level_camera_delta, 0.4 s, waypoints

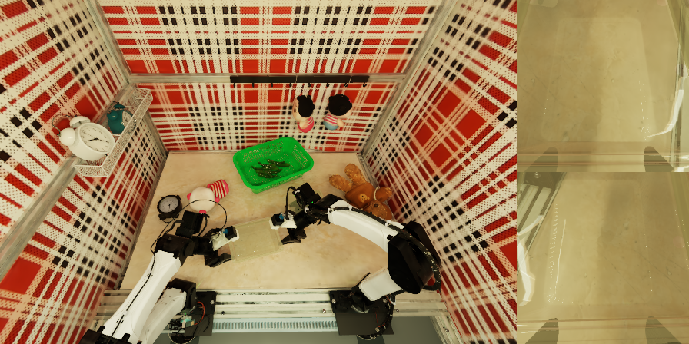R 81 756 321, -69 69 -19, -25 1 97, 66. L -99 755 267, 70 70 17, 26 -3 -96, 66. Camera 880, 0 77 64, 100 -1 0

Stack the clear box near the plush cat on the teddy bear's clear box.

R498497500502500500499 L501497504502499501499
